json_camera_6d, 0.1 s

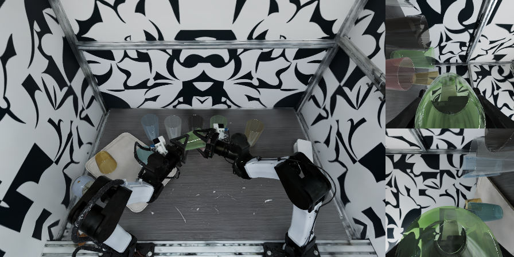R 14 43 861, -91 -33 26, 0 62 78, 82. L -26 57 851, 58 -64 50, -1 -62 -78, 71. Camera 894, 0 -63 -78
{"right": {"position": [0.014, 0.043, 0.861], "rotation": [0.424, -0.710, 0.563, -0.003, 0.620, 0.785], "gripper": 0.082}, "left": {"position": [-0.026, 0.057, 0.851], "rotation": [-0.817, -0.449, 0.362, -0.006, -0.621, -0.784], "gripper": 0.071}}

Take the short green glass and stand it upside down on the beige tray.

{"right": {"position": [0.014, 0.043, 0.861], "rotation": [0.424, -0.710, 0.563, -0.003, 0.620, 0.785], "gripper": 0.059}, "left": {"position": [-0.026, 0.057, 0.851], "rotation": [-0.817, -0.449, 0.362, -0.006, -0.621, -0.784], "gripper": 0.044}}
